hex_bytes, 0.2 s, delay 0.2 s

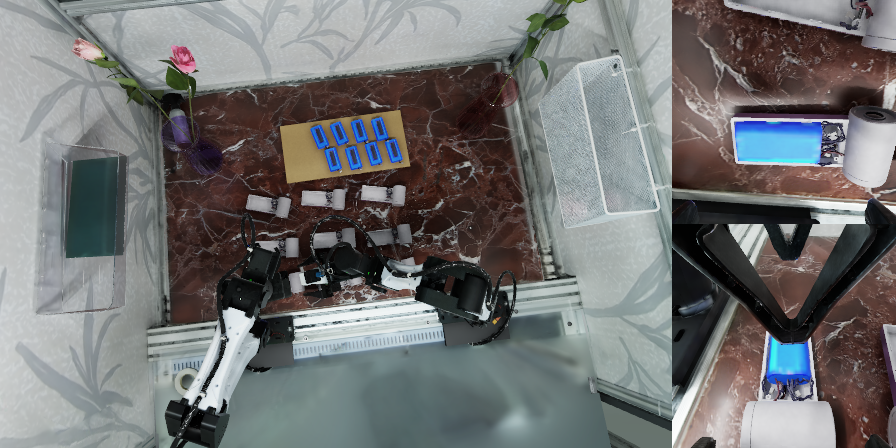R -88 1048 12, -89 40 -21, -23 1 97, 76. L -183 1009 -9, -1 100 5, 97 0 23, 86. Camera 1103, 0 99 16, 100 0 0

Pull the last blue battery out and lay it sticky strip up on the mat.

7E27FA84B7CE80A81631D7F47E79028087E6829151
